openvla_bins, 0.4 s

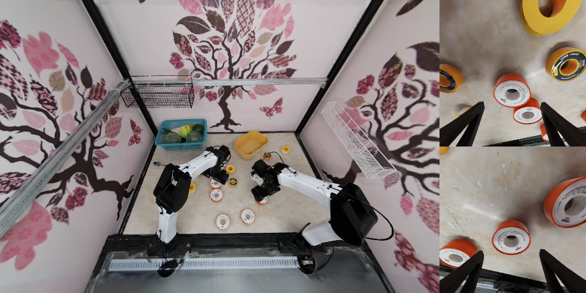R 236 263 740, 2 65 76, 90 -34 27, 88. L -22 196 801, 0 65 76, 89 34 -29, 88. Camera 797, -1 -64 -77

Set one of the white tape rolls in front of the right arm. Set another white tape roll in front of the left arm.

127 140 142 129 128 128 255 127 142 142 129 128 128 255
